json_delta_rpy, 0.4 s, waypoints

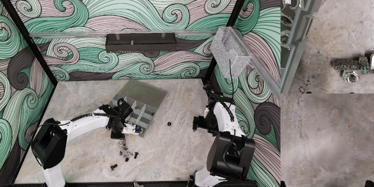R 247 -387 118, -1 1 -100, -30 -95 0, 93. L 272 42 66, 12 -9 -99, -99 6 -12, 45. Camera -131 -66 881, 65 0 -76, -2 -100 -2

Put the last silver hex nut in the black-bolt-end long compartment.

{"right": {"position": {"x": 0.1, "y": 0.0, "z": 0.1}}, "left": {"position": {"x": -18.8, "y": 3.7, "z": -7.9}, "rotation": {"roll": 0.9, "pitch": 0.9, "yaw": -5.7}}}
